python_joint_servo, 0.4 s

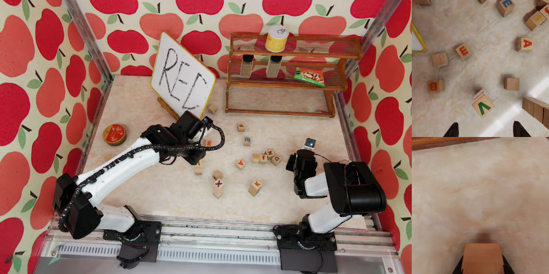R joints 4 92 12 43 18 12, 319 -332 21, 78 -26 -57, -30 -95 2, 30. L joints -43 78 68 -52 -1 -2, 244 85 189, 36 -30 -89, -64 -77 0, 48. Camera -149 27 955, 50 3 -86, 5 -100 -1
right.servo_j([0.074, 1.611, 0.205, 0.752, 0.321, 0.216])
right.gripper.move(0.030)
left.servo_j([-0.746, 1.357, 1.180, -0.909, -0.025, -0.042])
left.gripper.move(0.048)

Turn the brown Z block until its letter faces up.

right.servo_j([0.057, 1.731, 0.177, 0.986, 0.298, 0.179])
right.gripper.move(0.017)
left.gripper.move(0.047)
